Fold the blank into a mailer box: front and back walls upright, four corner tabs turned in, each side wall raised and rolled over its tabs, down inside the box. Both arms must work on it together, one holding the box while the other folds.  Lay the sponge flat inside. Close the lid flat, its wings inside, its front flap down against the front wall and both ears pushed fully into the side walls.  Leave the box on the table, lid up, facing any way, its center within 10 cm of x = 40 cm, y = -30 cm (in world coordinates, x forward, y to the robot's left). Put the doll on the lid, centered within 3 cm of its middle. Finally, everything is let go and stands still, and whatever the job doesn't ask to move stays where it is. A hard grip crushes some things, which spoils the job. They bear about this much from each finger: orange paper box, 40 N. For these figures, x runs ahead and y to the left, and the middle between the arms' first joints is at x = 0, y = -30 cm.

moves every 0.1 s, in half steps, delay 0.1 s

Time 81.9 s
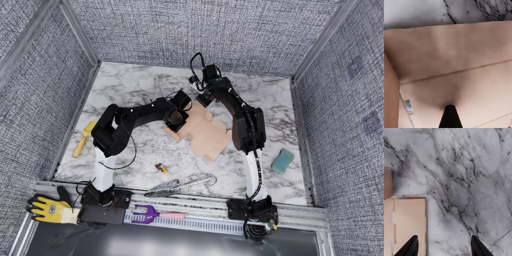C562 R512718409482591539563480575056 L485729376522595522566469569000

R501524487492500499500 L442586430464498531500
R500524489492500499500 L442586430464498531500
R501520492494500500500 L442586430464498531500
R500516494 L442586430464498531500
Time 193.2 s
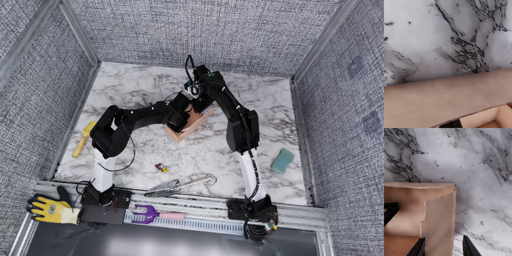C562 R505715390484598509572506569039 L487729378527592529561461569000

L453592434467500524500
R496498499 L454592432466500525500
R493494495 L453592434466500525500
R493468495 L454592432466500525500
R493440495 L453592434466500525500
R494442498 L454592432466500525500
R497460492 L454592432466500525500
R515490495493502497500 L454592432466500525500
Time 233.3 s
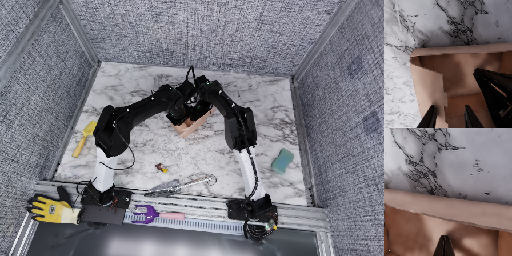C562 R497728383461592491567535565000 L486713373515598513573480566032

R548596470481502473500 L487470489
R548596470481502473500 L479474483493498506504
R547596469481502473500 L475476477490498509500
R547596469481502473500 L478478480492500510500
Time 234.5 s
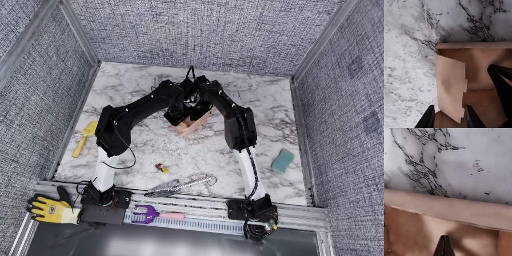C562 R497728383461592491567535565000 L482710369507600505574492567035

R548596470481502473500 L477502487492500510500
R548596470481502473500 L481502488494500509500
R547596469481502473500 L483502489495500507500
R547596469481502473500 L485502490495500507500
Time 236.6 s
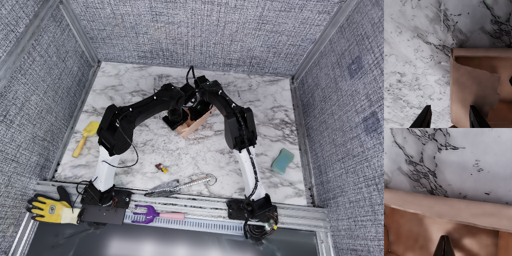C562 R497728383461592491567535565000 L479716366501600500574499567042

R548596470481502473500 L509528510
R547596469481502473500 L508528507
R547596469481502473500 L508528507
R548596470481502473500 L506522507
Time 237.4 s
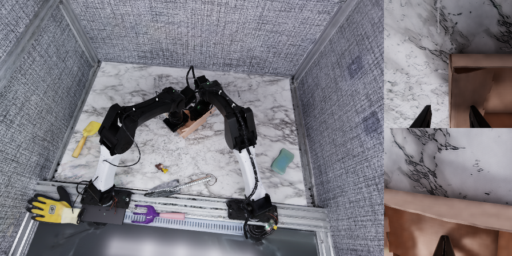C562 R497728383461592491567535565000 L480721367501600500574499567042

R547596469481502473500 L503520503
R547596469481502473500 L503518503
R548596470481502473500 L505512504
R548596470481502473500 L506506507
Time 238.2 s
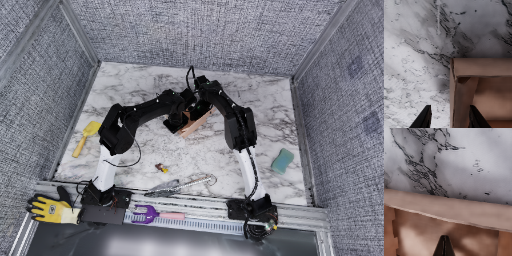C562 R497728383461592491567535565000 L479724367502600501574498567042

R548596470481502473500
R548596470481502473500
R547596469481502473500
R547596469481502473500
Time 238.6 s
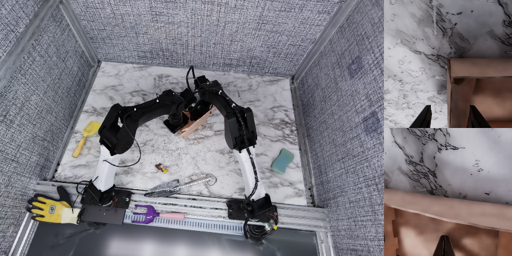C562 R497728383461592491567535565000 L480724367502600502574497567042

R548596470481502473500 L500502500498500499495
R548596470481502473500 L502504501500500500495
R548596470481502473500 L502506501501500498494
R547596469481502473500 L504506501501500498494
R547596469481502473500 L500504500498500499494
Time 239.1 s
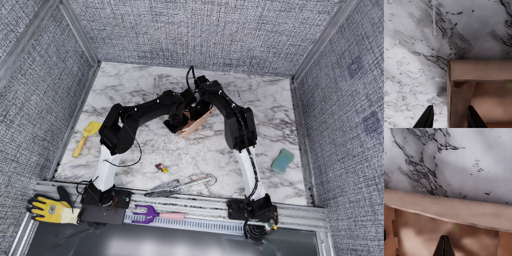C562 R497728383461592491567535565000 L480725367502600501574497567036

R548596470481502473500 L501502498497500503494
R548596470481502473500 L501502498497500503494
R548596470481502473500 L501498498497500501494
R547596469481502473500 L502490501500500500494
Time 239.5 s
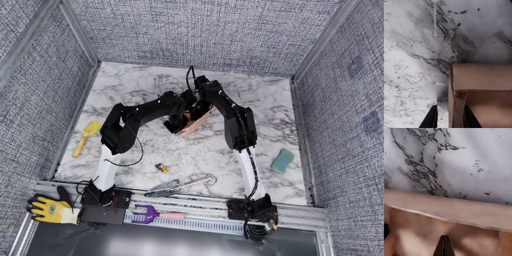C562 R497728383461592491567535565000 L480727367501600500574499567028

R547596469481502473500 L502486501500500500494
R548596470481502473500 L502486501500500500494
R548596470481502473500 L501486503500500500494
R548596470481502473500 L502490501500500500494
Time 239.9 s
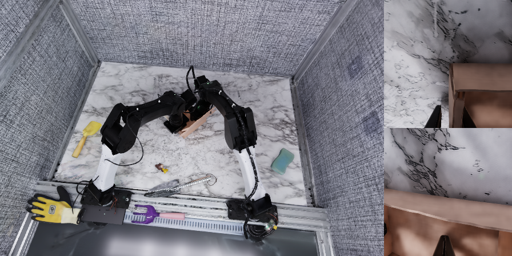C562 R497728383461592491567535565000 L480727367501600500574499567019

R548596470481502473500 L500494500500500500494
R548596470481502473500 L500498500500500500494
R547596469481502473500 L500498500500500500495
R547596469481502473500 L500498500500500500495
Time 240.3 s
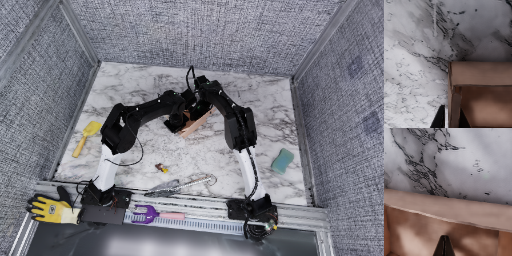C562 R497728383461592491567535565000 L480726367501600500574500567012

R547596469481502473500 L500498500500500500495
R548596470481502473500
R548596470481502473500
R548596470481502473500
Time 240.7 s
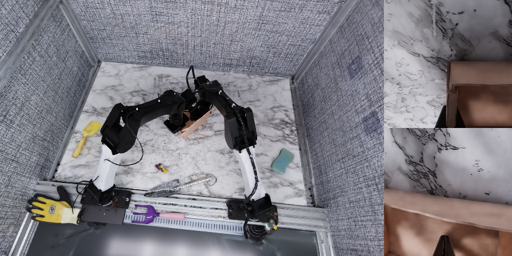C562 R497728383461592491567535565000 L480726367501600500574499568005

R548596470481502473500
R548596470481502473500 L500500500500500500507
R547596469481502473500
R547596469481502473500
R548596470481502473500
R548596470481502473500
R548596470481502473500
R548596470481502473500
R548596470481502473500
R547596469481502473500
R547596469481502473500
R543586472482502476500
R538576474485502477500
R534564479487502480500
R529556481488502482500
R526546484491502486500
R520536487492502488500
R516526491495500491500
R511514494496500494500
R508506497497500497500
R504496500501500498500
R509474506
R512452509500502500500
R516434513
R522434511497504501500
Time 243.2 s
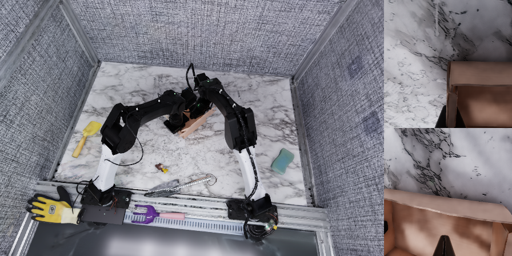C562 R496723385460592492567534566000 L479726367500600499574500568005

R531438510495506502507
R540446514495510502507
R550452526500514506511 L497502497
R560446545506520511509 L489508489494500504500
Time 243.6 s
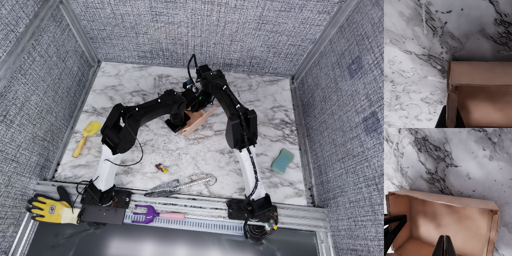C562 R498714387460592494568534565004 L482725368503600503574496567005

R570450562515526512515 L482510485493500506500
R577450573523530513512 L483510489494500504500
R566462561522528509507 L496506500
R560466560524528510512 L501500503501498498500
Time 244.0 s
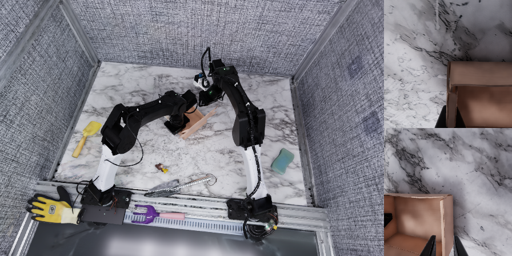C562 R509711395457590503574533559019 L480726365500600499575501567005

R560468566527530508511 L500500496501496498500
R563472570527530508507 L497500490501494498500
R575470566528534507511 L497500481501494498500
R587468562530536505511 L497500475500492500500
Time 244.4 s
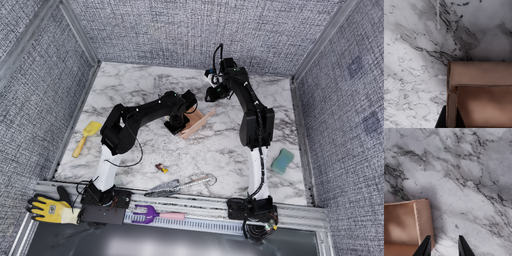C562 R518710403456588516580531552032 L480726365501600500574500567005

R575466549529532503506 L497500475500494500500
R576462526521532495508 L499500476500492500500
R577460502513532488508 L498500473500494500500
R576466487507530488505 L500500472497494501500
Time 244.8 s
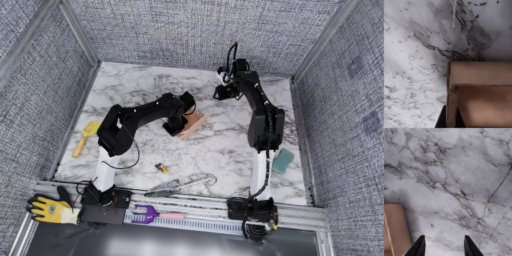C562 R529709407459586529587527541043 L478726363501600500571499570006

R578468471504530484507 L501500470
R586474463500532483507 L504500469497494501500
R589478453498534482505 L503500465
R590476452498534482508 L503500465497494501500
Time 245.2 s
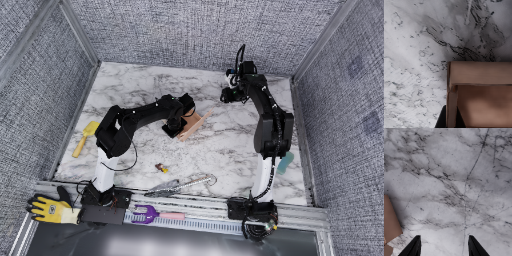C562 R539706400469589532593522531051 L477726361500600501569500572006

R589478449498534482508 L503500465
R589480449497532481505 L505500465496494499500
R590482445497532481508 L505498472
R590484441495534481507 L507498477
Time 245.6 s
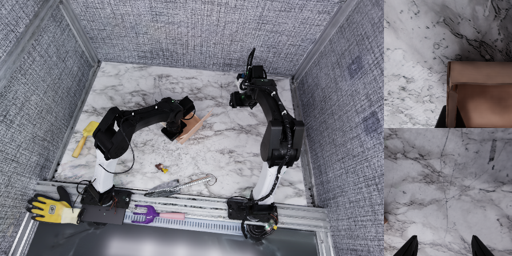C562 R550704392480592533597515518059 L477726358499600501567500574006

R589488436493534480505 L509498482
R588488434493534480508 L509498482
R587492431492534482507 L509498482
R584494428490532481500 L509498482
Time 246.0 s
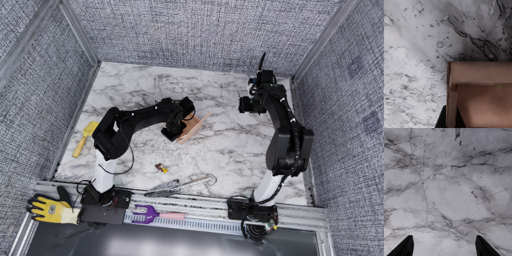C562 R561702383491595531600508504068 L477726358499600500567501574006

R579498424490532487506 L508498484
R574502422490532494506 L506498490
R571506418490532498500 L507498494
R567506417489530500506 L506498496499502497525
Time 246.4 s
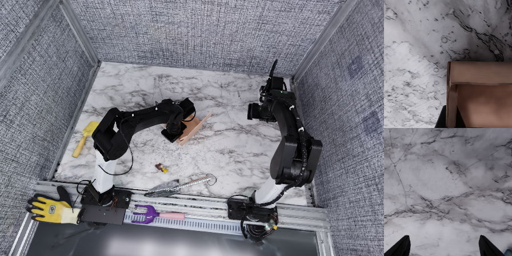C562 R571702372499596527599504490073 L477726356498600500566501575006

R563508415490530503506 L506498496499502497525
R560508414490528503500 L504496501501502498515
R558510413490528503506 L503494514
R555510414490528505506 L502494516505500498500
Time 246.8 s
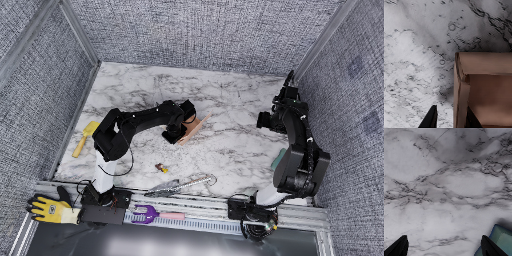C562 R581704360501597522597504476079 L478727353499600496567503574029

R553512415490526505500 L503494514505500498500
R551512415487526506506 L504494512505500498500
R549514414487524506506 L504494512505500498500
R547514413489524506500 L504494512505500498500
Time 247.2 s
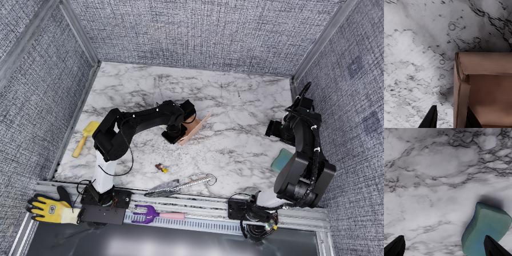C562 R590705349502599517592505462085 L478727353499600496567503574029

R546514411489522506506 L504484512505500498500
R543512412489522506506 L504476512505500498500
R538510420489518506500 L503470510505500498500
R525510437490512505500 L498474506
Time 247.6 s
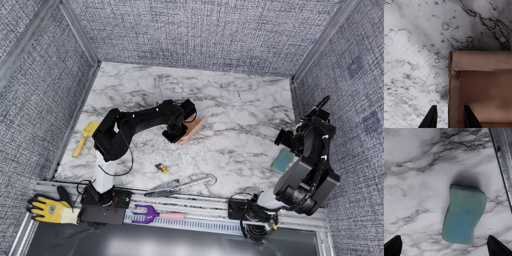C562 R599707337501599513586506449091 L479726354500600498567501574029

R510508459492506503500 L494466500
R499506474 L492460499502500501500
R495504481 L492466499
R496504483 L490464498
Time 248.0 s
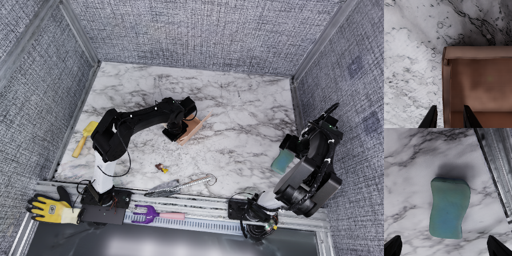C562 R602707333500599511584506445091 L479722355502600500567499574029

R494504483 L490466498
R496504483 L490468498501500503500
R496502488 L490474498
R499502491 L491476496
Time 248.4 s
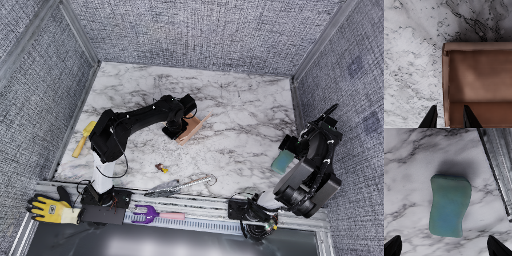C562 R601707331499600510584506446091 L479718355502600500568498574029

R502502494 L493476497
R501502496 L492474499
L493472497502500501500
L493474497
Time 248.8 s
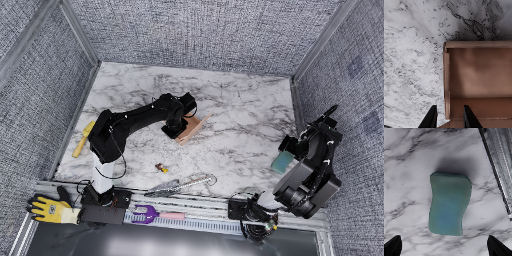C562 R601708331499600509584506445091 L479716355502600501568498574029

L493480497
L493486497
L492490499
L493492497
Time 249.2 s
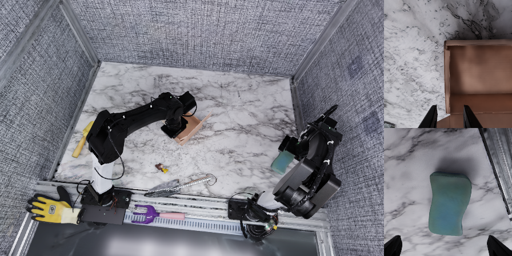C562 R601708331499600509584506445091 L479714355502600501568498574029

L494492498
L494492500
L496494500
hold
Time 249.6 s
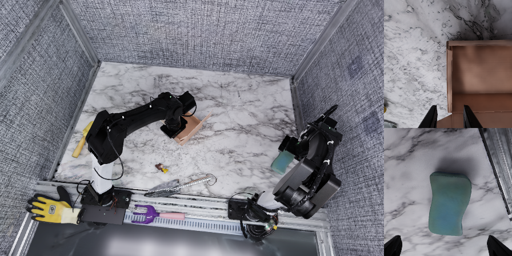C562 R601708331499600509584506445091 L478713355502600501568498574029

hold
hold
hold
R502522501500506500500
R504544501500512500500
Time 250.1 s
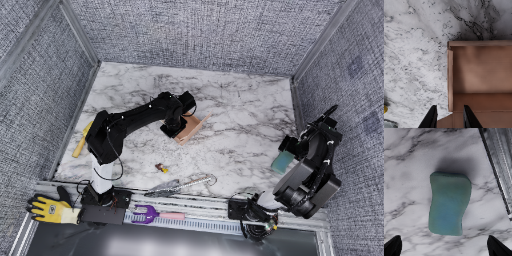C562 R601708331499600509584506445091 L478713355502600501568498574029

R504560501500518500500
R510562508503522499500
R513560511503518497500
R514556514503514497500
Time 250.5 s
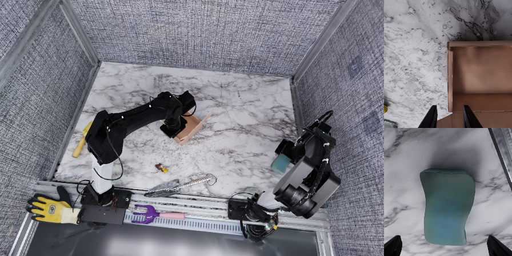C562 R600716329499600508580506440091 L478713355502600501568498574029

R513550516503508497496
R513546516503506499500
R511544515503504499495
R508544514
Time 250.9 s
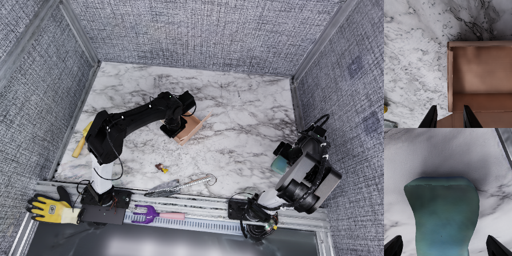C562 R601723330500600509577506437089 L478713355502600501568498574029

R506532511
R505522509
R505512509
R502510505
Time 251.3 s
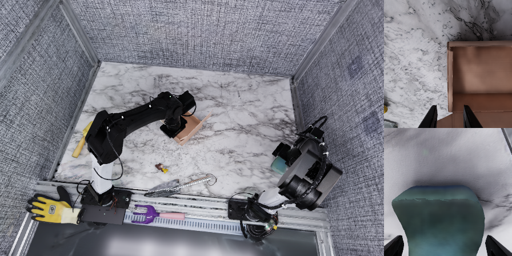C562 R602726331501600510577506436087 L478713355502600501568498574029

R499510502497502501495
R499510502497502503495
R500510500497500503495
R502506501499500502495
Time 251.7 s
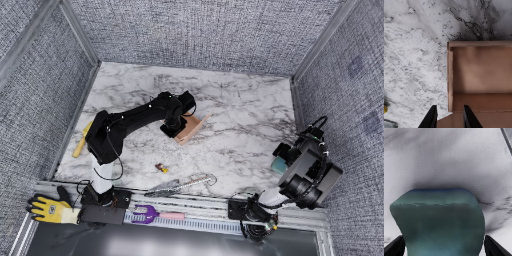C562 R602727331500600509576506436084 L478713355502600501568498574029

R503500503500500500495
R502496505503500499495
R501496503501500498495
R503496503501500498495
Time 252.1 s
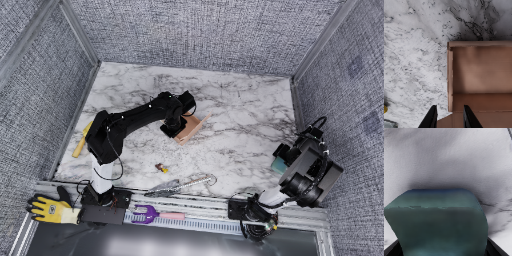C562 R602728331500600509576506435078 L478713355502600501568498574029

R501496503501500498495
R504496501501500498495
R502496501500500500495
R503496503501500498495
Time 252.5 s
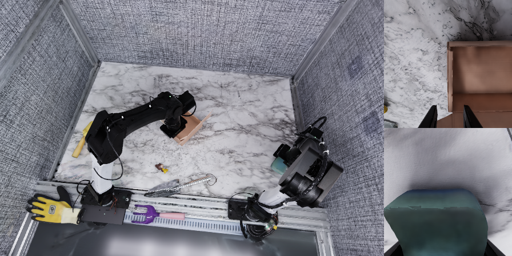C562 R602728331500600509576506435073 L478713355502600501568498574029

R501496503501500498495
R502498501500500500495
R502498501500500500495
R501498503502500501495
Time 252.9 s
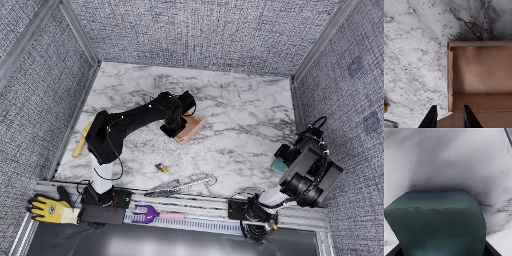C562 R602728331500600509576505435068 L478713355502600501568498574029

R500500500500500500495
R498500499500500500495
R498500499500500500495
R498500499500500500495
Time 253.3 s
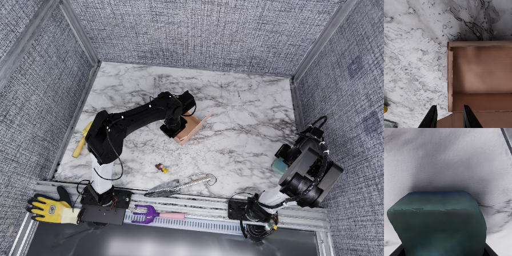C562 R602728331500600509576506435062 L478713355502600501568498574030

R498500499500500500495
R498500499500500500495
R498500499500500500495
R498500499500500500495
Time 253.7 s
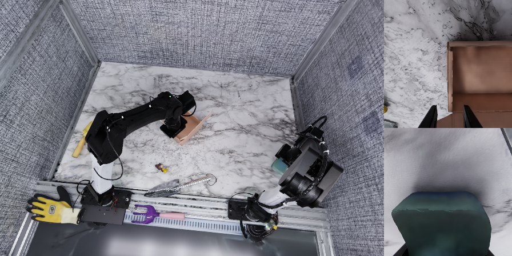C562 R602728331501600509576506435057 L478713355502600501568498574030

R498500499500500500495
R498500499500500500495
R498500499500500500508
hold
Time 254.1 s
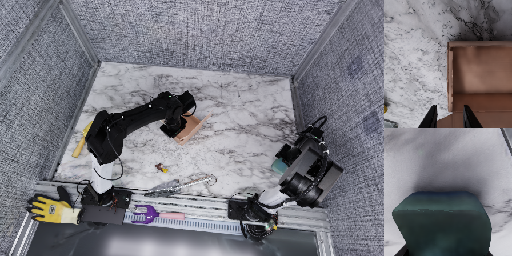C562 R602728331501600509576506435056 L478713355502600501568498574030

R498472499
R498444499
R496422505 L488494491508514497506
R491414512 L476488484513528494506
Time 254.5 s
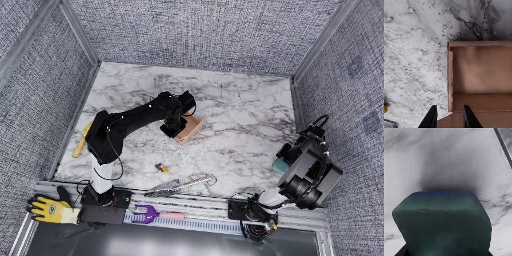C562 R602723332501599510576506435055 L478713355502600502568498573031

R467436524499500504500 L465484475517538494506
R444458532496500509500 L466482478522542494500
R449478525494502509500 L477492489517534496500
R448486533497504507500 L480500490516532498500
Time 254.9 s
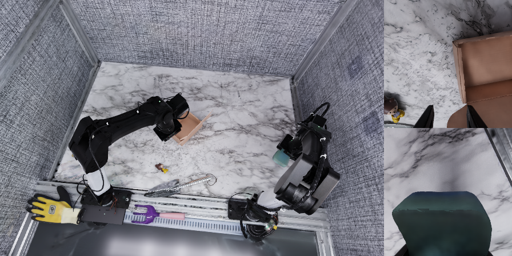C562 R598713337502599512578506437055 L473709351507599509578489561037

R448492544500508506500 L480502492515532500500
R441494556500506506500 L474502485515534500500
R439498562500506506500 L473494487516534498500
R441500563499508508500 L475494488519534497500
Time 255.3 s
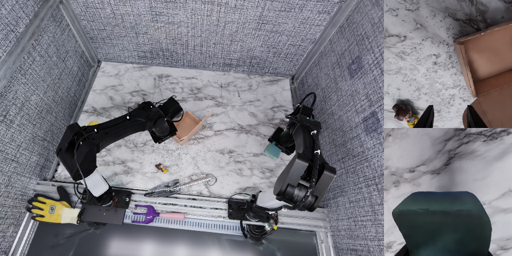C562 R590711343500599513578508438055 L470708349510599513585484550037

R442500561499510508500 L475496488516534498500
R441498563500510506500 L475498486516534498506
R439498562502510507500 L477498487516536498506
R439500562500508506500 L479500487517536496500
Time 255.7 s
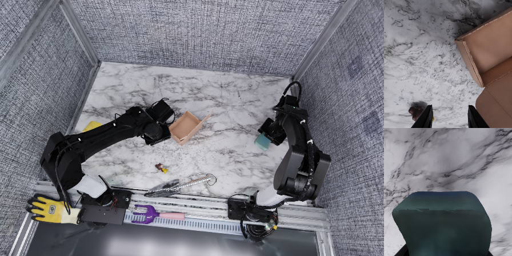C562 R579709354498599514577510437055 L465705346516597520592478532040

R439502562499508508500 L486500486516536498500
R440502565499508508500 L492502486515536500500
R439502562499508508500 L499502487514534501500
R439502562500508506500 L505506487517534507500
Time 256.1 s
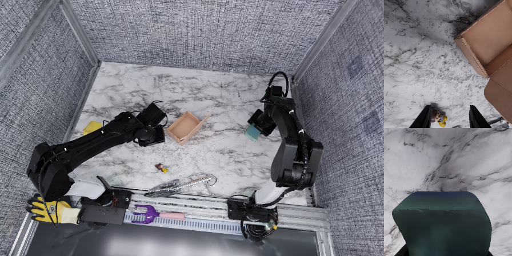C562 R568708364496599515576513437055 L462703344521595525596475516042

R437502561500506506500 L511508487517532511500
R438504559498506506500 L515508489518532514500
R438506559498506506500 L517510489519530516500
R437506561498506506500 L516510493521528517500
